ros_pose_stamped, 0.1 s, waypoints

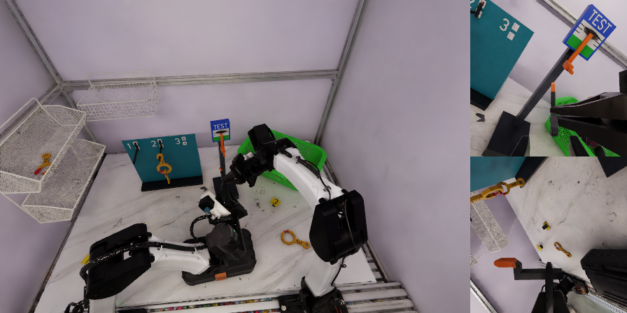R 341 -67 231, 10 76 -64, -42 -55 -72, 5. L 283 -54 231, 99 12 3, 8 -82 56, 29. Camera -126 -65 822, 69 -5 -72, -8 -100 -1
right_pose: {position: {x: 0.3414, y: -0.0668, z: 0.2312}, orientation: {x: -0.879, y: 0.217, z: 0.045, w: 0.422}}
right_gripper: {position: 0.0053}
left_pose: {position: {x: 0.2834, y: -0.0544, z: 0.2311}, orientation: {x: 0.650, y: 0.245, z: 0.698, w: 0.170}}
left_gripper: {position: 0.0289}

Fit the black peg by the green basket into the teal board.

right_pose: {position: {x: 0.3411, y: -0.0664, z: 0.2316}, orientation: {x: -0.879, y: 0.215, z: 0.046, w: 0.423}}
right_gripper: {position: 0.0000}
left_pose: {position: {x: 0.3039, y: -0.0518, z: 0.2375}, orientation: {x: 0.649, y: 0.243, z: 0.699, w: 0.178}}
left_gripper: {position: 0.0296}
